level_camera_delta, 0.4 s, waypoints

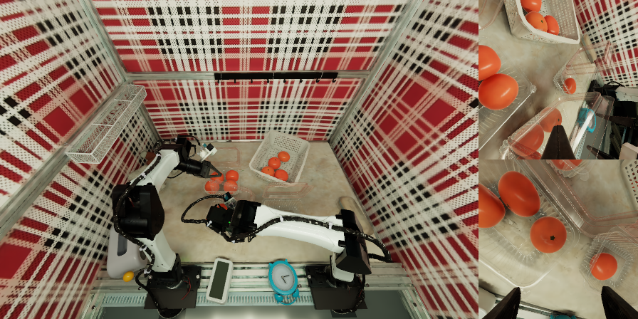R 17 639 220, 8 91 42, 83 -29 47, 81. L -93 592 402, 86 51 0, 45 -75 -48, 0. Camera 796, 0 77 64, 100 0 0

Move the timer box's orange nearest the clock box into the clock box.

R473531512489485483501 L500500500500500500500
